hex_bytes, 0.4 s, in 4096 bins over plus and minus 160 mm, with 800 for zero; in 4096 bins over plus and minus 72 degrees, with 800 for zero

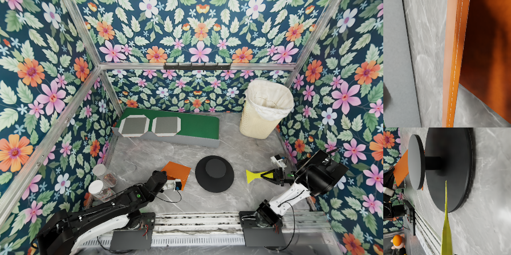R 378 788 329, -88 42 22, 44 90 2, 7. L -134 812 351, 20 59 79, -15 81 -57, 8. Camera 898, 1 77 64, 100 -1 0

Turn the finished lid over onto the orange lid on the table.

8008048017FB80A7FDFFF80B91E862729806805B54
